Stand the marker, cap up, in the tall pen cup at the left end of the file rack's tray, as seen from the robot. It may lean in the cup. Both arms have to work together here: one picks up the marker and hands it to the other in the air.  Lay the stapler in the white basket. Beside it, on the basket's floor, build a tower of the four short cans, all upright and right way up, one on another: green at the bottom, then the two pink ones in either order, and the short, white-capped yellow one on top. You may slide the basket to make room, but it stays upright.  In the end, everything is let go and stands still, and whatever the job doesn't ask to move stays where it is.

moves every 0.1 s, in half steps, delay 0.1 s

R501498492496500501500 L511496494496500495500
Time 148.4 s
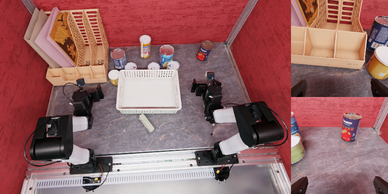C563 R579689380507527596600493495091 L425690369488531594599492515092

R505496484488500501500 L519490488493500490500
R509492466477500502500 L536478475487500482500
R513486450469500506500 L555466466482500476500
R516496435459502508500 L564466459473498470500
R518510427450504510500 L565474454466496468500
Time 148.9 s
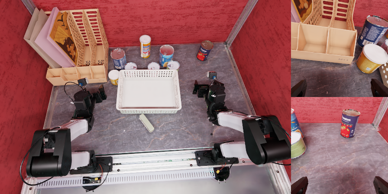C563 R581686374507535594600493495091 L432686365494537593598484513092

R512522439453504508500 L546492458465494474500
R512530433450504507500 L544506449461492474500
R513532428449506508500 L547510442456492475500
R514520432457506510500 L546500448464492479500
R511510432460506510460 L548488447466492481500
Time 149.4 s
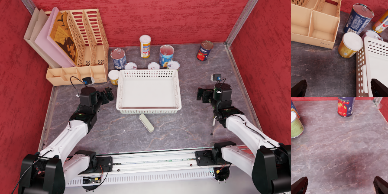C563 R583688363507558581600495495091 L445683358502554584594471516092

R512512429460508510460 L550490443462490483500
R510510433462508509472 L548490444465490486500
R509508431463508510493 L548492441466488488468
R509506431463510510500 L548496437464486492468
R509504431464510509500 L549496436462488493482
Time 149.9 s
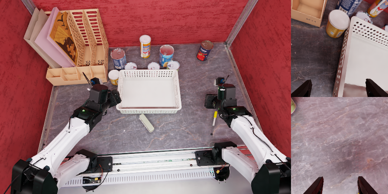C563 R586691351508575566600498491046 L458681348509569571591465522069

R506504431466510511500 L550500440463486498500
R506504431466512511500 L549512438462484503500
R506504431466512511500 L550516437463484508500
R503500448476510508500 L527512452473484508500
R502500449476510508500 L526510458478480511500
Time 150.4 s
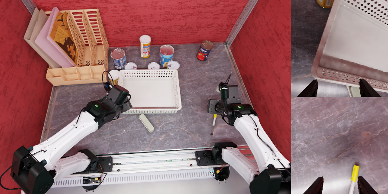C563 R587693339507588548599499486046 L473681337510583554590469530060

R502502446474512509500 L533512458481478514500
R504500442472514509500 L551514454480480517500
R502496456479510508500 L532510466485482514500
R500500453476510508500 L526512471489478518500
R500502450473512508500 L530516470492474523500
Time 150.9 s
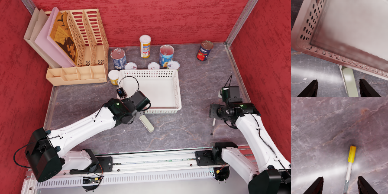C563 R588695331506594534598500480046 L485685329503590543590479539060

R500504443469514508500 L548522467493474528500
R499500456476512508500 L530518473495478524500
R499500456476514508500 L519514478501474524500
R498500457476514508500 L513510480505474524500
R499500458476514508500 L518512484506474525500
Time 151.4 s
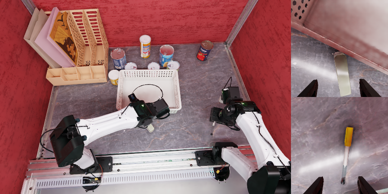C563 R588697323505598518597500474046 L496690324489592538587490548060

R498498461479512508500 L516516481506478525500
R499496468485510506500 L500508487505482524500
R498494474486508505500 L493502490508484521500
R498494477488508504500 L490498490507486520500
R497494480488508504500 L491498492507490520500
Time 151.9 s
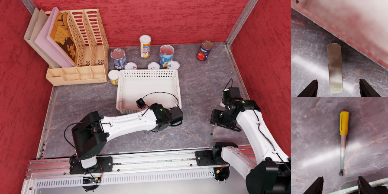C563 R589699318503600508595500469046 L503694321479590538582495557060

R498494481488508504500 L491500492506490521500
R498494481488508504500 L488500494506492521500
R498494481488508504500 L488500494506492521500
R497492482490508503500 L488500491506494521500
R498492487492506503500 L485496494506496518500
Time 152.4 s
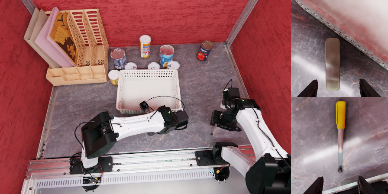C563 R589700316502600503594499466046 L506696319473588539579497561060

R499490488494506502500 L480494497505496516500
R498490491495504504500 L477492500505498516500
R498490491495504504500 L476492501503498518500
R498488491 L478492501502500516500
R497490492 L478492501502500516500
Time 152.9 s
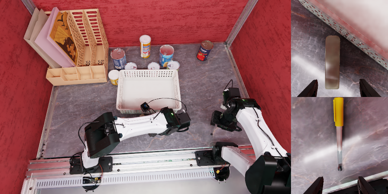C563 R589700315501600501593499464046 L507696319471587540578498562060

R498494494 L480492500502500513500
R499498496 L484494499500500510500
L490496497500500507500
L496500498
hold
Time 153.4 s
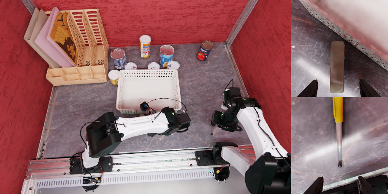C563 R588699314500600499593500464046 L504695319466585540578502562060

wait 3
R497518500 L496516505
R496536498 L492532509499502498500
R495552496 L490548513
R495560494499498498500 L490552513
R495554496 L494546519500504497500
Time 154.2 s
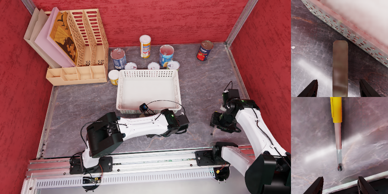C563 R588703313500600499593499463046 L503699319465584540579503562060

R497540502 L497536520
R498534504 L498532517
R498532501 L498528514
R499532498 L495528514
R499532496 L492528513
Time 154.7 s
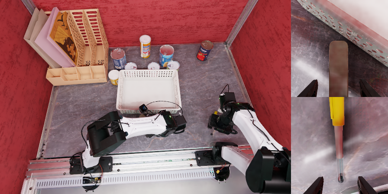C563 R588709314500600499593500463046 L502704320466585541579502561060

R498530497 L492528513
R498530497 L492528513
R498526494 L494522512
R498520494 L494518509
R498514494 L494512509
